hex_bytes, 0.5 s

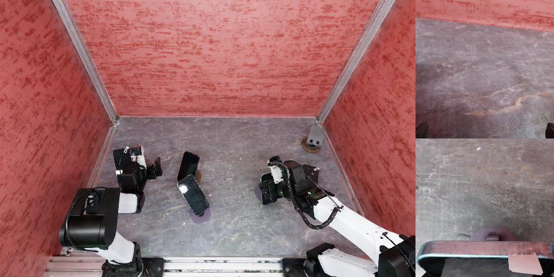R 247 776 403, -23 76 61, 95 4 30, 72. L -255 777 511, 1 35 94, 99 -10 2, 95. Camera 881, 0 78 63, 100 0 0

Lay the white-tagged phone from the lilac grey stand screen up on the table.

91E8086847FD7FD804870800800800800800800000
